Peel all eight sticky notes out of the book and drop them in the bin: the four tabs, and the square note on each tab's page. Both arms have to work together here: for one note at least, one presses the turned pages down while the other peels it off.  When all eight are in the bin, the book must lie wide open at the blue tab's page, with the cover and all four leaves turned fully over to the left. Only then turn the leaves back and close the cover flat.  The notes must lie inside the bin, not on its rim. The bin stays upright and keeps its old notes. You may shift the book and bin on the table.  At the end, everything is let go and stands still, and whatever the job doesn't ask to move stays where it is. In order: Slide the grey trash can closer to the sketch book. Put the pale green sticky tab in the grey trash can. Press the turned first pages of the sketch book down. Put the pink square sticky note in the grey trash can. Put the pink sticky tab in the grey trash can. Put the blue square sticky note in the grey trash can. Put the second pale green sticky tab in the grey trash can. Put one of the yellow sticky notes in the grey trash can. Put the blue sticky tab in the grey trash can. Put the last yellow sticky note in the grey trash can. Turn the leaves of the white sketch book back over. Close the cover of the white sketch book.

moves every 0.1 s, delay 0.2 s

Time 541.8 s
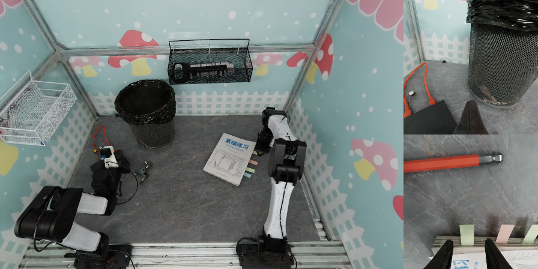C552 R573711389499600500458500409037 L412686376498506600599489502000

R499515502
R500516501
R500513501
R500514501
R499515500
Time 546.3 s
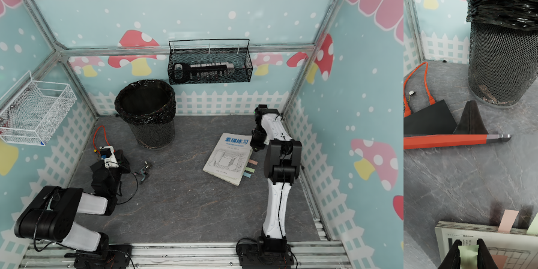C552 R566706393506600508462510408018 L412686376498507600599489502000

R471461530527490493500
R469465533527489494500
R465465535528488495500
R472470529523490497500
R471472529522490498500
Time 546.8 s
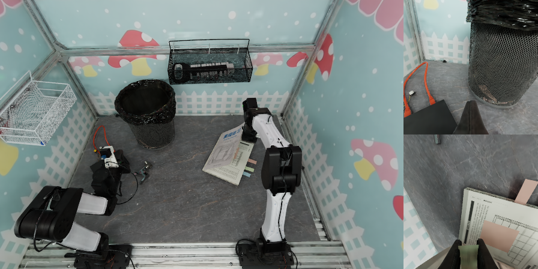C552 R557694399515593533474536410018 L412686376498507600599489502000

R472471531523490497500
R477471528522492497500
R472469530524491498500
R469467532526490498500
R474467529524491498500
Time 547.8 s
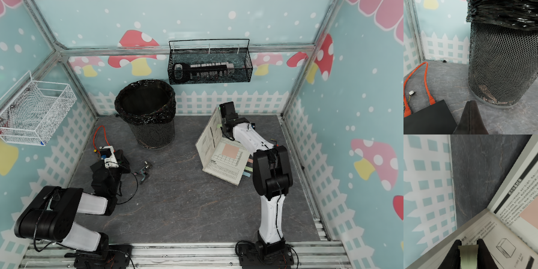C552 R531690415508572569502570428018 L412686376498507600599489502000

R477430511532489487500
R478430510532489486500
R478433508531489486500
R477434506530489485500
R477433504530489486500
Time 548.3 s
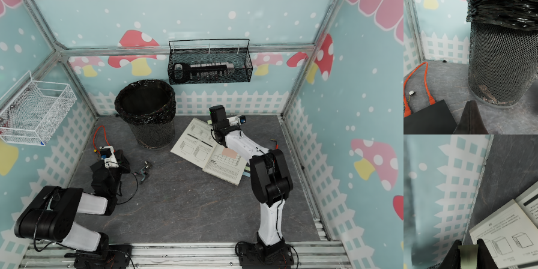C552 R521680417505553585523582447018 L412686376498507600599489502000

R477431503530489486500
R477430501530489486500
R477429500530489486500
R477429498530488487500
R476429497530488487500
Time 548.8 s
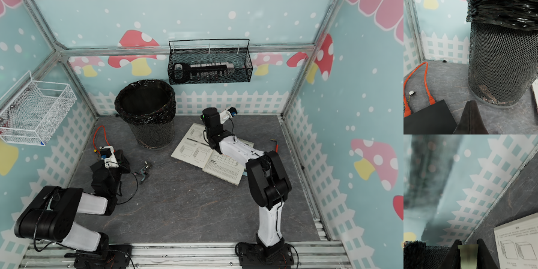C552 R510668418498529596549584475018 L412686376498507600599489502000

R475431496530487487500
R473432494530486487500
R472435493530486486500
R471438493529486486500
R469440493529485486500
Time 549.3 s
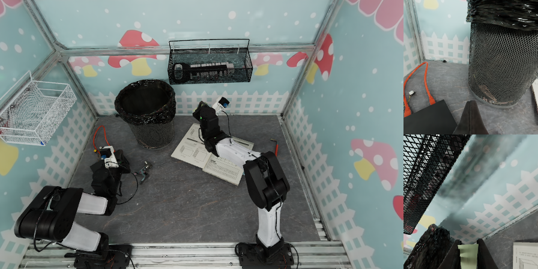C552 R501654419487506599566575504018 L412686376498507600599489502000

R467442494528485485500
R466443494529485485500
R465445493529485485500
R465448492529485486500
R462452492528485485500
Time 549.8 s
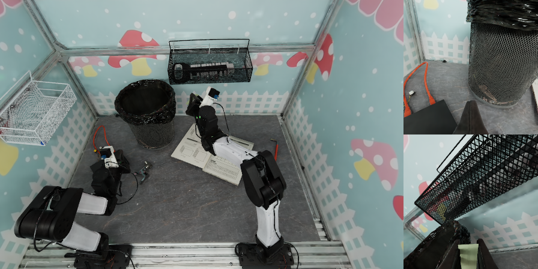C552 R490641419471488595577557531018 L412686376498507600599489502000

R460455491528485485500
R456460492524487487500
R453465492521490488500
R451470493518492489500
R464478493513495492500
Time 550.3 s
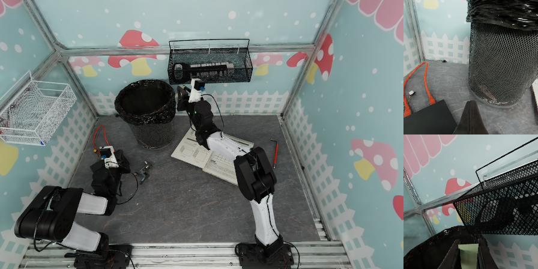C552 R476631420454474585579532553018 L412686376498507600599489502000

R466486496511496492500
R465491500510497492500
R461491502511497492500
R468493499509497493500
R472494497508497493500
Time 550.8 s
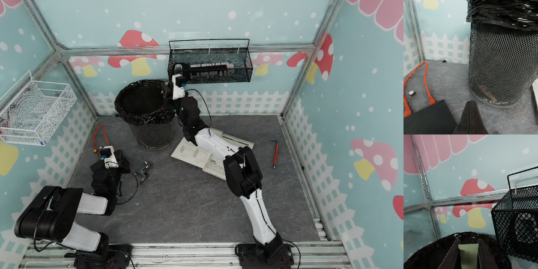C552 R460627421447470579578517560018 L412686376498507600599489502000

R477492498508497495500
R480488499509497496500
R481490498508497497500
R483492497507497497500
R486492496506497497500
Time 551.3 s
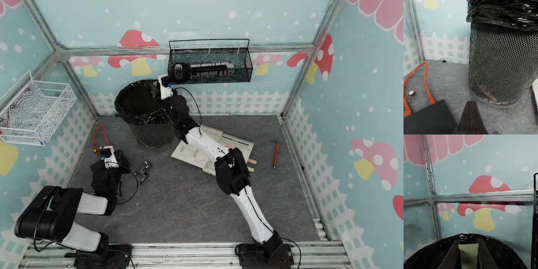C552 R449628423443471577578508562018 L412686376498507600599489502000

R488491496506497498500
R489490496506497499500
R490490496506497499500
R489491496506497499500
R491491495506497499500
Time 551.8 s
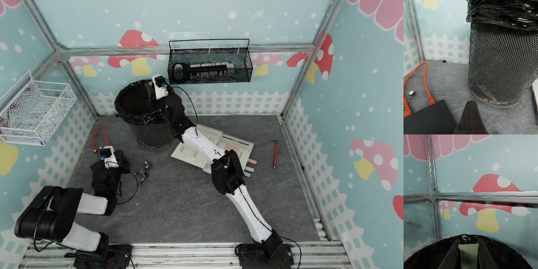C552 R445629423441471576578504562018 L412686376498507600599489502000

R494490495505497500500
R497491495505498501500
R499489495505498501500
R499488495505498502500
R499487494505497502500
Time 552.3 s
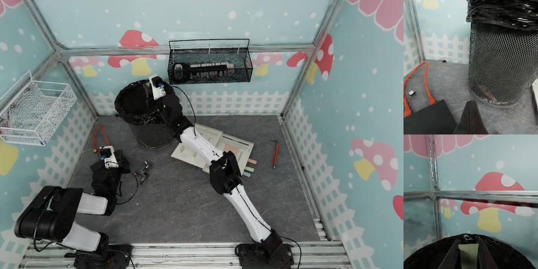C552 R442630424440473575578501563018 L412686376498507600599489502000

R499488495505498502500
R500489495505498502500
R501491497504499502500
R501495498
hold
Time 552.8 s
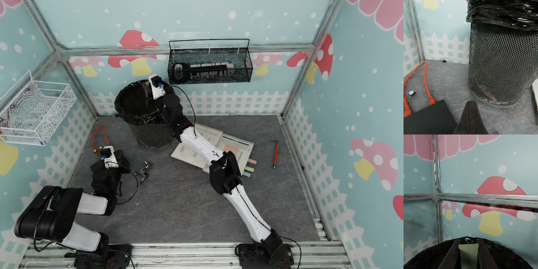C552 R442628423439470573577500564018 L412686376498507600599489502000

hold
R500502501
R500503501
R500503501
R500503501
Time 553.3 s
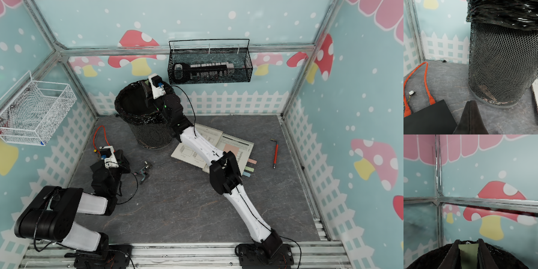C552 R442626422439467572576499565018 L412686376498507600599489502000

R500503502
R500503501
R500503501
R500503501
R499503501
R500503501
R499503501
R499503501
R500502501
R500502501
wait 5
R500500500500500500517
R500500500500500500517
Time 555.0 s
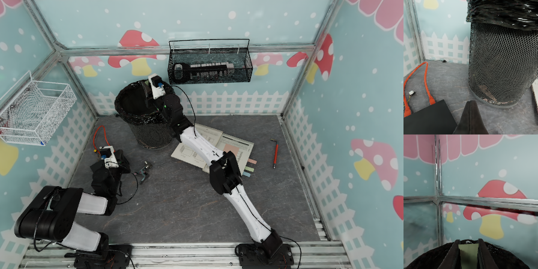C552 R442627422439468572576499565018 L412686376498507600599489502000

R500500500500500500511
hold
hold
hold
R515500499495502499500
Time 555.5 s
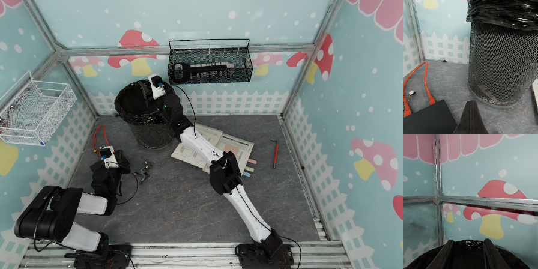C552 R442627422439468572576499565034 L412686376498507600599489502000

R530499497490504499500
R544491493487506499500
R542459490496505505500
R549448490497507507500
R550457490494507506500
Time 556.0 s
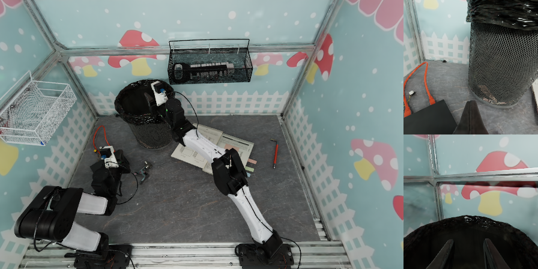C552 R444640422437483576577501564034 L412686376498507600599489502000

R553472489489508503500
R555476489487508502500
R556478488487509502500
R553482488487508502500
R550490487485509502505
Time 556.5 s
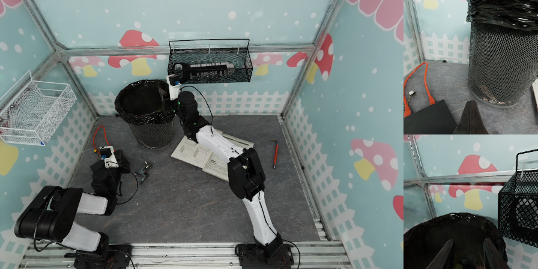C552 R463633420444494583582510556034 L412686376498507600599489502000

R548498486483510501505
R537498488486508501500
R537503487485509501507
R538507486483509500507
R533503487487508501500
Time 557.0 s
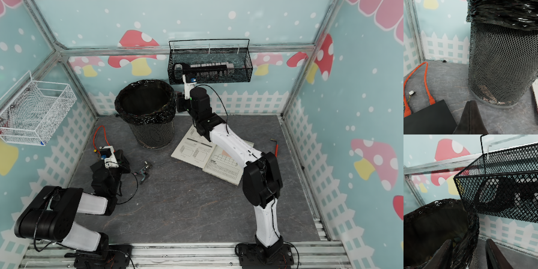C552 R478636417453513587588519545040 L412686376498507600599489502000

R532502487488508501507 L515501500499505502500
R531504487488509501507 L530502501497510503500
R530505486488509500500 L537503501496513504500
R531508486487509500507 L540504502495514506500
R533510486487510500507 L542504501495515506500
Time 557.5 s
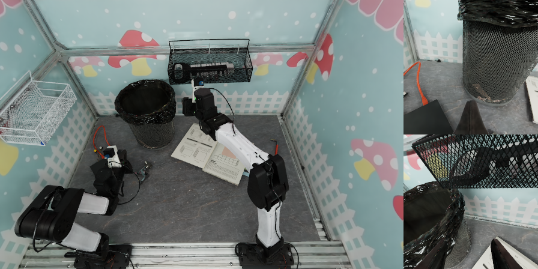C552 R487646414461533586591524533051 L418686377504508600599489497000

R532508486488509501500 L541503500495515506500
R532510486487510500507 L541503500495516506500
R531510485487510500507 L542504500494517507500
R529508486488509500500 L540503499495516506500
R529509486488509500507 L543504499494517507500
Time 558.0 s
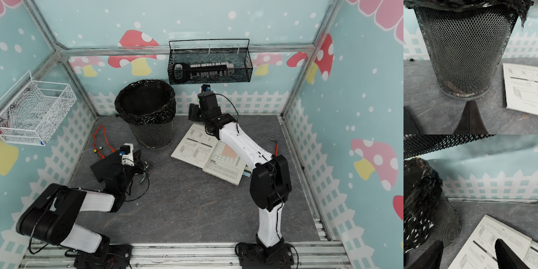C552 R496658411470551580595526519063 L434688377522515596598494479000

R530511487487510500507 L544507498494517507500
R528510487488509500500 L541507498494516507500
R528512488487509499507 L542511498493517507500
R527515489486509499506 L543514498492517507500
R525515490487509499500 L541514498492517507500
